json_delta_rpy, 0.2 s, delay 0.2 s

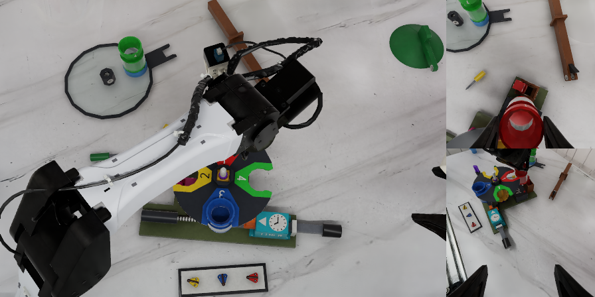R 198 -279 222, 42 67 -62, 85 -52 1, 72. L 367 -2 137, 54 17 -83, 33 -94 3, 44. Camera -10 16 853, 41 -1 -91, -1 -100 1

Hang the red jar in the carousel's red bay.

{"left": {"position": {"x": -1.4, "y": 0.5, "z": -0.1}, "grip": 0.00}}
